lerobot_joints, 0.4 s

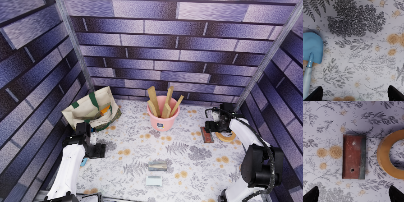R joints -6 96 75 -47 -3 -7, 388 -339 125, 39 0 -92, 1 -100 0, 92. L joints 11 68 56 -65 2 7, 226 345 134, 24 2 -97, 9 -100 0, 88. Camera -115 51 885, 70 -1 -71, -1 -100 1
{"right_j1.pos": -6.1, "right_j2.pos": 96.0, "right_j3.pos": 75.2, "right_j4.pos": -47.0, "right_j5.pos": -2.7, "right_j6.pos": -6.7, "right_grip.pos": 98, "left_j1.pos": 11.2, "left_j2.pos": 67.8, "left_j3.pos": 56.1, "left_j4.pos": -65.1, "left_j5.pos": 2.4, "left_j6.pos": 6.6, "left_grip.pos": 94}

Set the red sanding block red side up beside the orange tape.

{"right_j1.pos": -6.2, "right_j2.pos": 95.5, "right_j3.pos": 75.5, "right_j4.pos": -47.4, "right_j5.pos": -2.7, "right_j6.pos": -6.3, "right_grip.pos": 100, "left_j1.pos": 11.2, "left_j2.pos": 67.8, "left_j3.pos": 56.1, "left_j4.pos": -65.1, "left_j5.pos": 2.4, "left_j6.pos": 6.6, "left_grip.pos": 94}
